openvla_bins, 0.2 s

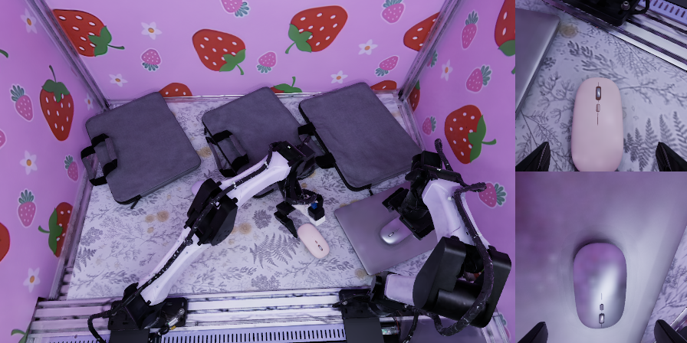R 407 138 859, 16 49 86, 54 68 -49, 83. L 139 154 882, 41 87 27, -83 48 -29, 83. Camera 910, -2 -49 -87

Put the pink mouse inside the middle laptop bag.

128 128 128 127 129 128 229 128 128 128 128 128 128 229
